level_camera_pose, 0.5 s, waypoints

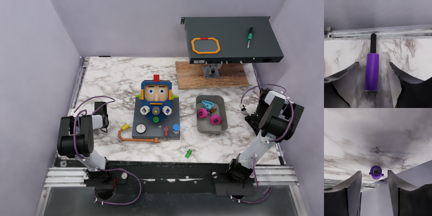R 530 931 382, 12 96 -24, 88 1 48, 44. L -434 921 396, -93 35 4, 5 0 100, 50. Camera 956, 0 87 49, 100 -1 0
R632733346512596476588501548044 L391730349407535504505500600050

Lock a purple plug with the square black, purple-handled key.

R633735343513597477587500549044 L390735349408538506508502600050
